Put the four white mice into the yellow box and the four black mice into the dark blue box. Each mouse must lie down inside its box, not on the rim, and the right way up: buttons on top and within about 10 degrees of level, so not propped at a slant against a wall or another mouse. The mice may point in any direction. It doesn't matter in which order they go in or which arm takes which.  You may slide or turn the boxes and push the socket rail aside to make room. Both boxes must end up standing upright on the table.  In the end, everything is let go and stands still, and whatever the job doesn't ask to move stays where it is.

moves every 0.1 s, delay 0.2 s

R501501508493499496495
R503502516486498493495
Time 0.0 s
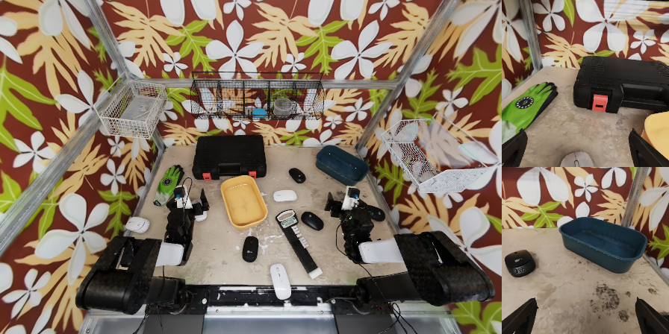C551 R594670353519522596598493482095 L439665353489516598599494513095

R504500523481497489490
R505501525478496488490
R504511521474495487490
R505517517471494487490
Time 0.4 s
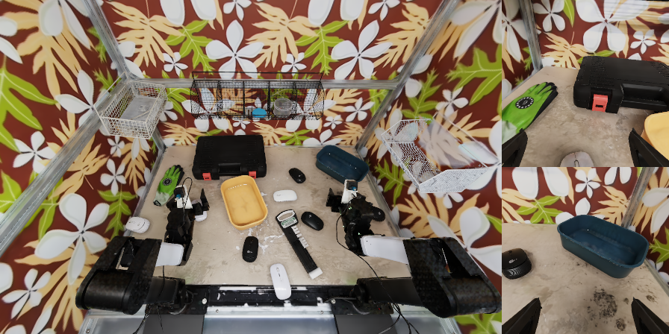C551 R595668360519531593598485485084 L439665353489516598599494513095

R505518517471493487490
R505519517470492487490
R505519516470491487490
R505517515471491488490
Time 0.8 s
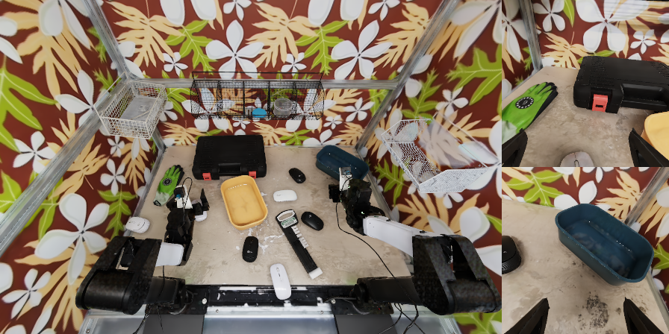C551 R596668367519547586596472493071 L439665353489516598599494513095

R505515514471490489490
R505515513471489490490
R505514513471489490492
R505514512471488491495
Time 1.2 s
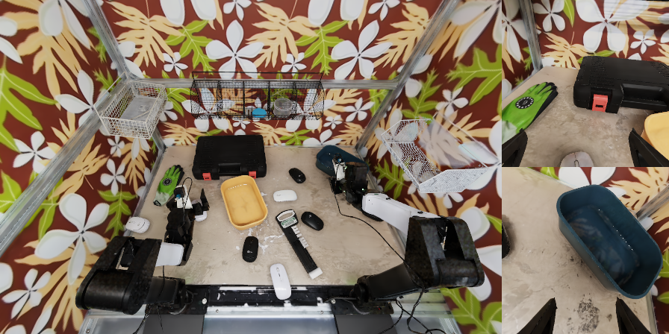C551 R597671375519565574592462509057 L439665353489516598599494513095

R504514511471487492500
R505514509471487492500
R505513507471486493500
R505513506471486494500
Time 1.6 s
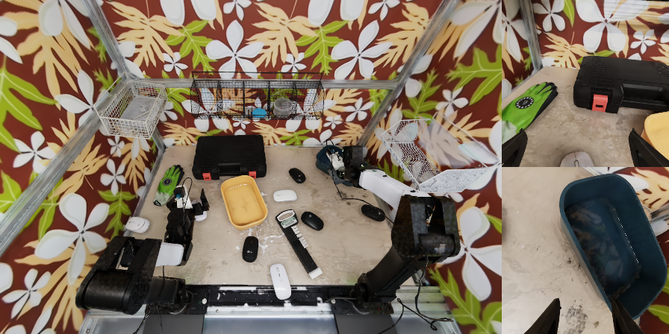C551 R598672383518578559587459528051 L439665353489516598599494513095

R504512498477489496500
R503512495478490497500
R503512493478490498500
R503509501480491498500
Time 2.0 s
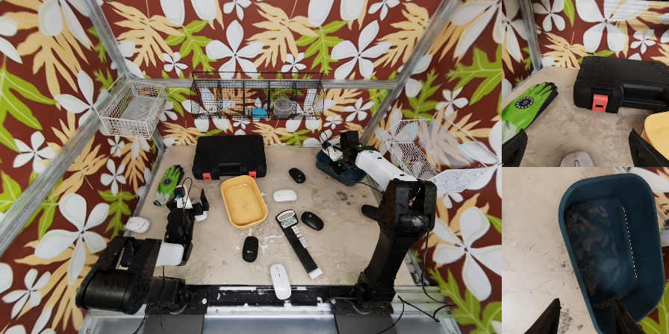C551 R599673390517588545580461546051 L439665353489516598599494513095

R503509496484493499500
R502510491484494499500
R502509490485494500500
R502507497486494500500
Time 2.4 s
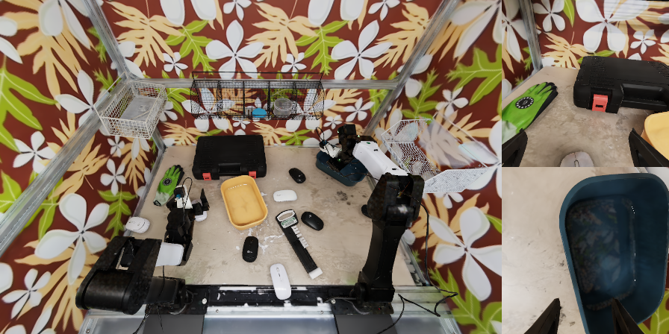C551 R600674393517592535575466556051 L439665353489516598599494513095

R503508497486494500500
R503509495485494500500
R502509491486495500500
R502509487488496500500
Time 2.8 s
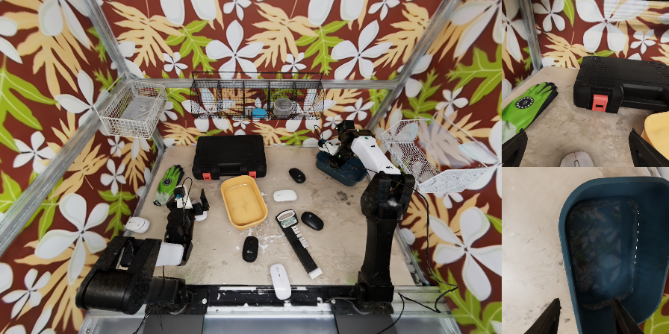C551 R600674396516595529572469562051 L439665353489516598599494513095

R501509484490498501500
R501507486492499501500
R501506490494499501500
R501506492495499501500
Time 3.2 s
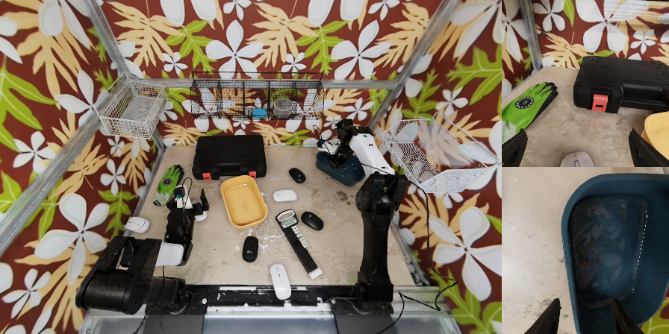C551 R601675395516596523570473566051 L439665353489516598599494513095

R501505494496499501500
R501504497
R500502498
hold
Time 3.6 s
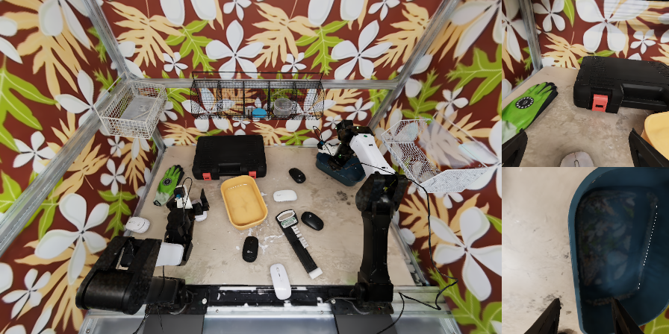C551 R601676393515597519570476568051 L439665353489516598599494513095

hold
hold
R501510500497499500495
R503518498494498500495
R504523498492498500491
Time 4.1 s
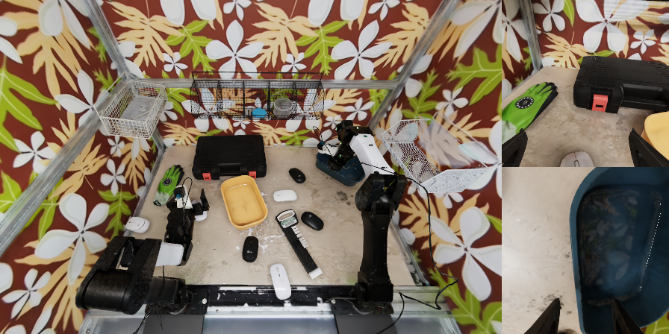C551 R601676393514597518569477568049 L439665353489516598599494513095

R504524496493499500494
R502519496496499500500
R501513496
R500511498
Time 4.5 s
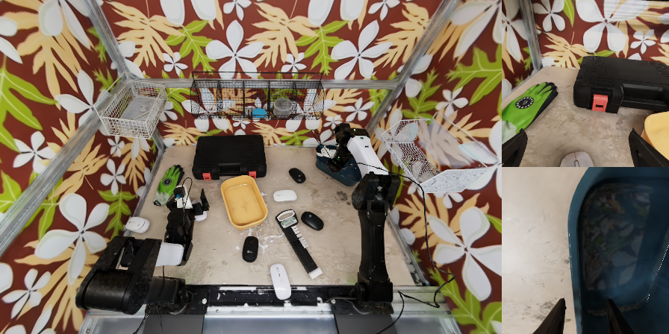C551 R602683393514598513568481571041 L439665353489516598599494513095

R500504503
R500499505504500500500
R500498505504500500500
R500498504504500500500
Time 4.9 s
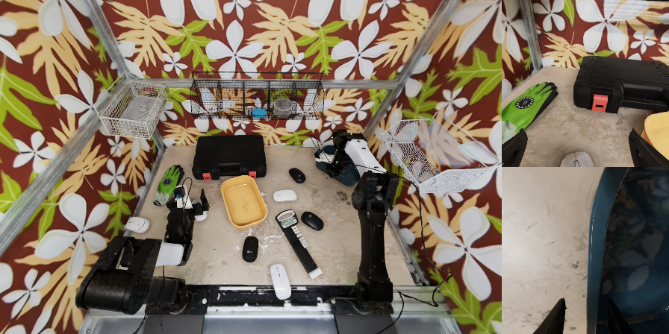C551 R602690391514599508568485572041 L439665353489516598599494513095

R501496503503500500500
R501492503503500500500
R501489503504500500500
R501489503504500500500
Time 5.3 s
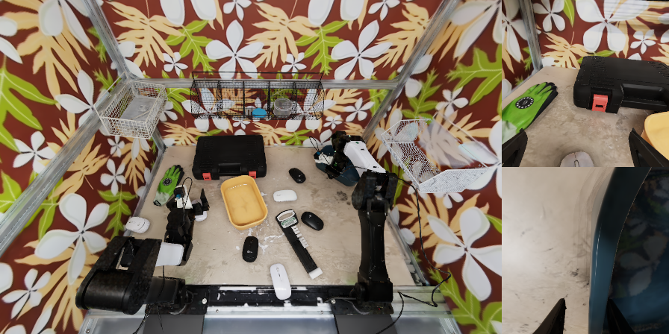C551 R602692391514599508568485572041 L439665353489516598599494513095

R501489503503500500500
R501487503503500500500
R501487503503500500500
R500487504504500499500
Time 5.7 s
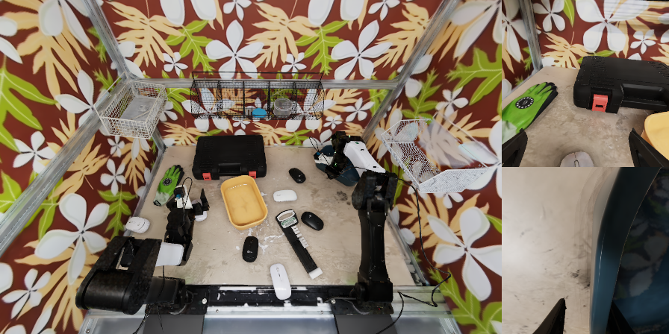C551 R602692391513599508568485572041 L439665353489516598599494513095

R500488504504500499500
R500492502
hold
R500507497
R500509496
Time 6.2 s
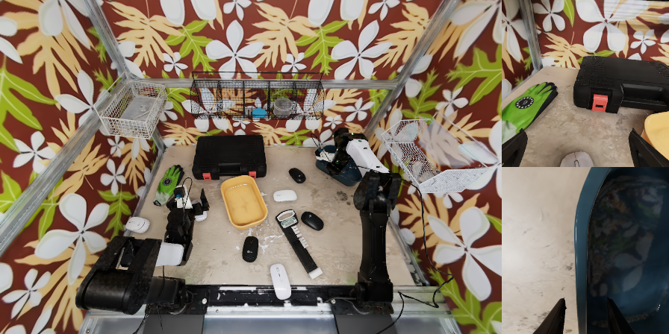C551 R602688393514598513568481571041 L439665353489516598599494513095

R500507498
R500505499
R500504500
R500504500
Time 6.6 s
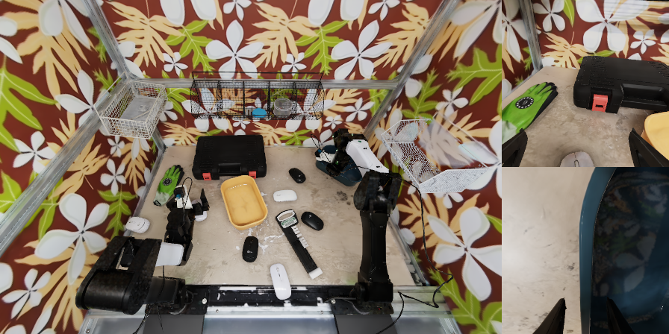C551 R602688392513598512568482571041 L439665353489516598599494513095

R499504500
R500503500
R500503500
R500503500
R500503500
R500503500
R500503500
R500503500
R500502500
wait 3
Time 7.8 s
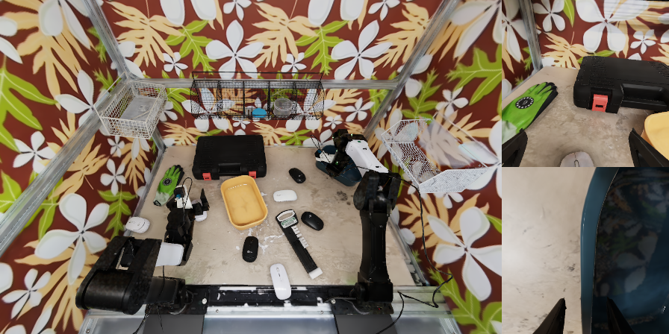C551 R602689392514598511568482571041 L439666353489517598599494513095

R500500500500500500495
R500500500500500500495
R500500500500500500490
R500500500500500500490
R500500500500500500490
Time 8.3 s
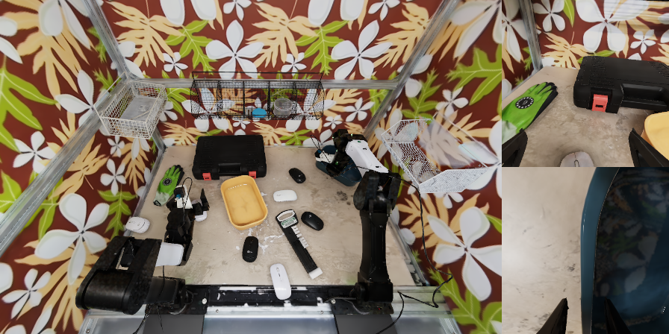C551 R602689392514598511568482571035 L439666353489517598599494513095

R500500500500500500490
R500500500500500500490
R500500500500500500490
R500500500500500500491
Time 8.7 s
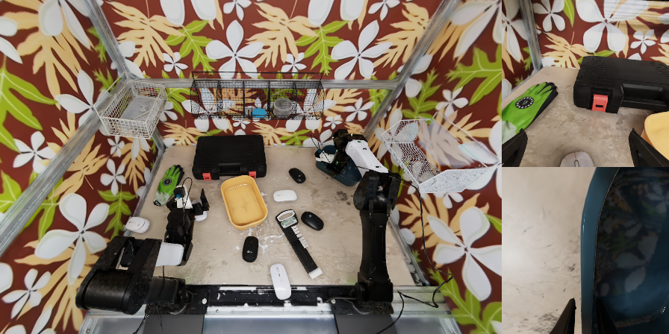C551 R602689392514598511568482571018 L439666353489517598599494513095

R500500500500500500493
R500500500500500500495
R500500500500500500495
R500500500500500501495
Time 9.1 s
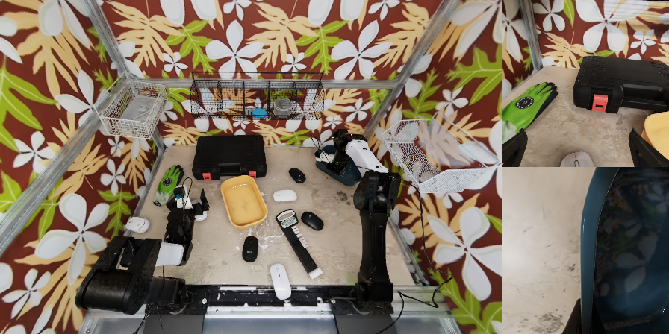C551 R602689392514598512568482571006 L439666353489517598599494513095

hold
hold
R490500495500508501505
R482500490500515501500
R477500485500522501500
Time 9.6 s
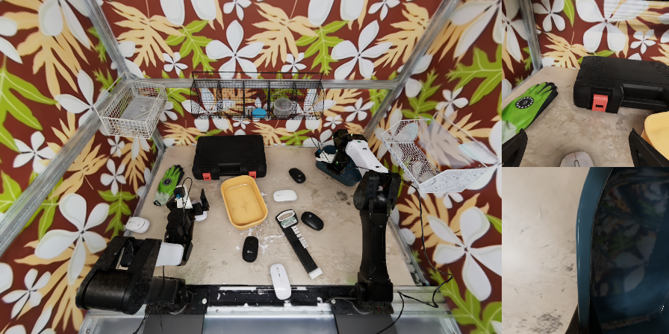C551 R602689392514598512568481571004 L439666353489517598599494513095

R469500479499525502500
R466499476498527503500
R465499474497527504500
R472499476496521504500
